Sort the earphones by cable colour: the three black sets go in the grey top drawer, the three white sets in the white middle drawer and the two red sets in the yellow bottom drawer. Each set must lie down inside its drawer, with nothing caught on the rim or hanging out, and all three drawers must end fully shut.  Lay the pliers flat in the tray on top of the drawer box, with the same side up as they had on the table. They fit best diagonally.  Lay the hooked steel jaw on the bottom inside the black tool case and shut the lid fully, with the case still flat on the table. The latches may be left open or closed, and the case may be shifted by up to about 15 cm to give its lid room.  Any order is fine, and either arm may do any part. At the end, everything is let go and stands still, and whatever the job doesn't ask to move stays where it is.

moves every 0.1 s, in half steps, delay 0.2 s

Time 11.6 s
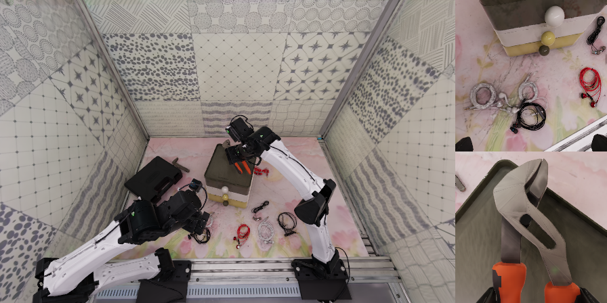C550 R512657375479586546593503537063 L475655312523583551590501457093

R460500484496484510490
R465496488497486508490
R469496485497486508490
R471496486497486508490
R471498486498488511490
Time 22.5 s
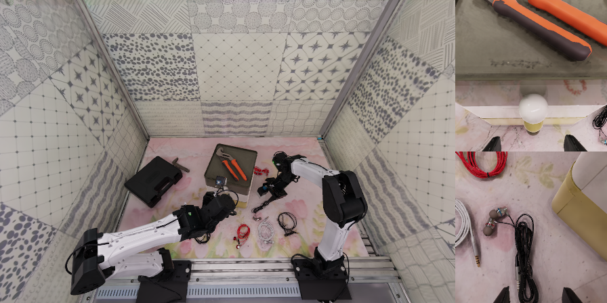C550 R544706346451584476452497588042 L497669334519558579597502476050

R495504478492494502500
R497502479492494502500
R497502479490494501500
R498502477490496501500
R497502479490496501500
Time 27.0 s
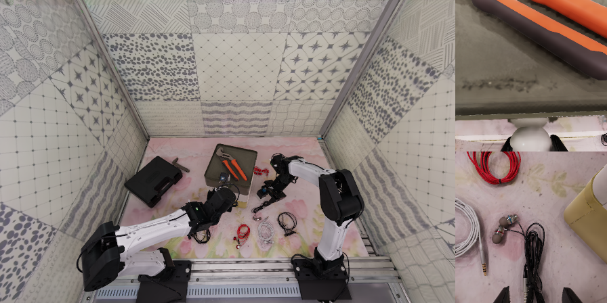C550 R543707343451582471448500586042 L500676341520558579596502474028

L474502415
L473502412
L472500414
L472500414
L472500421
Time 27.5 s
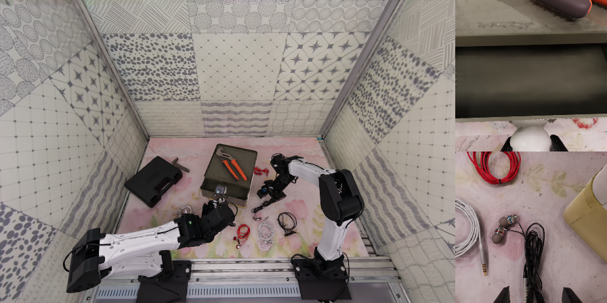C550 R543707343451582471448500586042 L496676325521557579596502474028

L474500432497498501490
L476500445
L479500454
L481500459
L483500468
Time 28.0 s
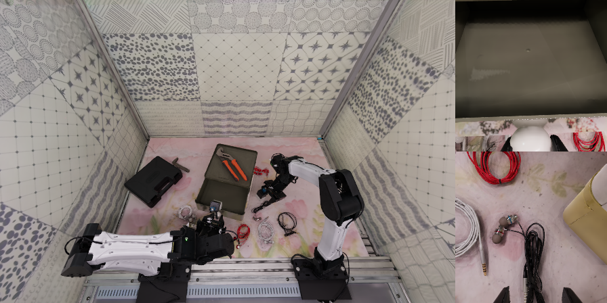C550 R543707343451582471448500586042 L493676312521556580596502473028

L486498474
L485498479
L485498479
L485498479
L485498479
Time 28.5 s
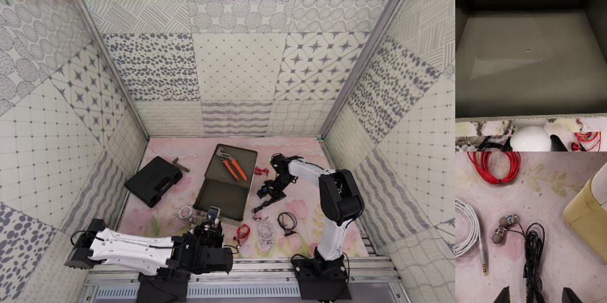C550 R543707343451582471448500586042 L491676308521556580596502473028

L486498484
L489498491
L490498494
L490498496
L490498496
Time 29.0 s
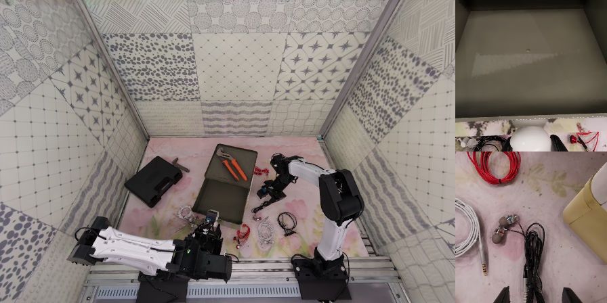C550 R543707343451582471448500586042 L491676305521556580596502473028

L490498496
L492498497
L494498498
L494498501
L497498501499498502515
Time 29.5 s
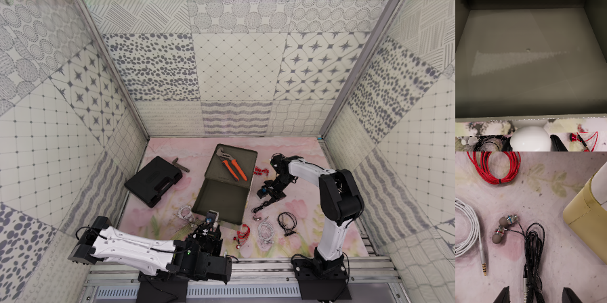C550 R543707343451582471448500586042 L490676305521557579596502473028

L497498501500500500515
L498498503502500501511
L500498504
L500498504
L500498504
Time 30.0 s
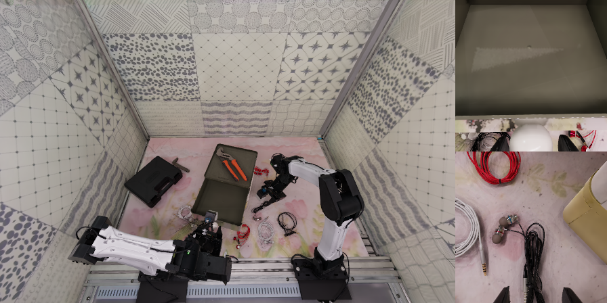C550 R543707343451582471448500586042 L490676304521559578597500474041

L500498504
L500498504
L498498503
hold
R499530497
R498560496
R495574492
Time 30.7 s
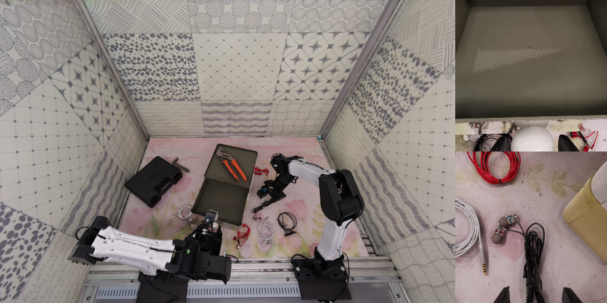C550 R542707343451582471449499586042 L490675305520558579596502474041

R491572487
R488550493
R487532494
R490520494
R495514490
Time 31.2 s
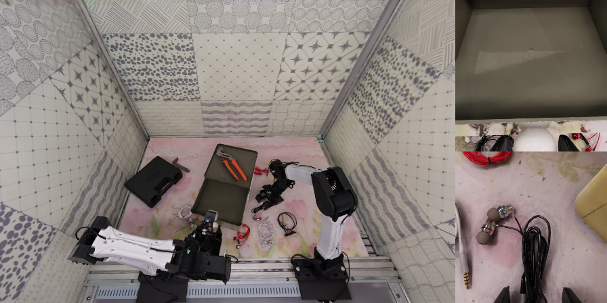C550 R542718343451582471448499586042 L490675305520558579596502474041

R497512486
R498510485
R499510483
R499510483
R500508486
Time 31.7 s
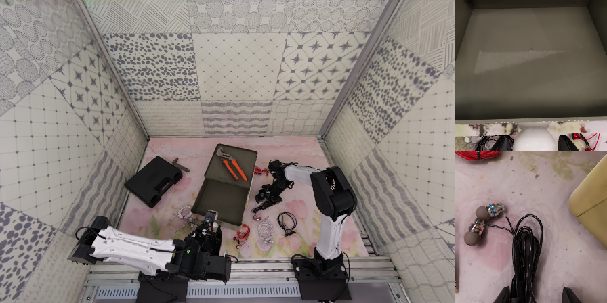C550 R541718343451583473449498586042 L490675305520558579596502474041

R499508487
R501508491497500498460
R503508492499500497460
R503506502502500497482
R504506505504500498488
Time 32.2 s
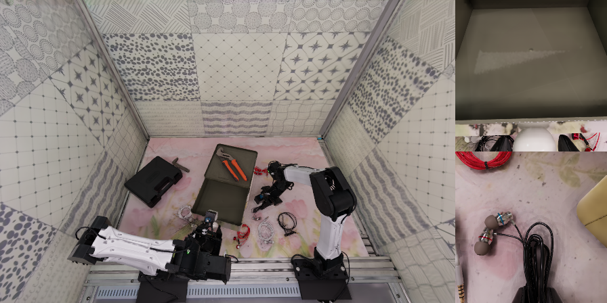C550 R541719341450581470449500586013 L490675305520558579596502474041

R504506505505498496488
R504506505505498496488
R504492505
R504478505
R504442505
R504408505
R503410507
R502422508506502502490
R503448502
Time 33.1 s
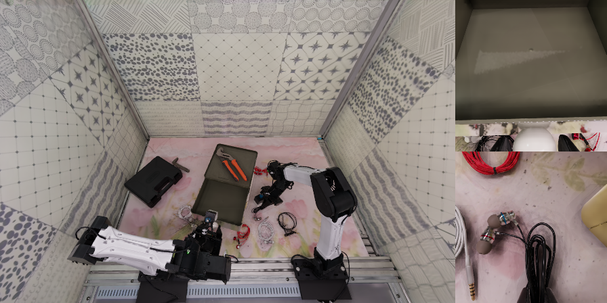C550 R541714341452582470448501586013 L490675305520558579596502474041

R503464499
R502466504
R501466506
R499468509
R498474511
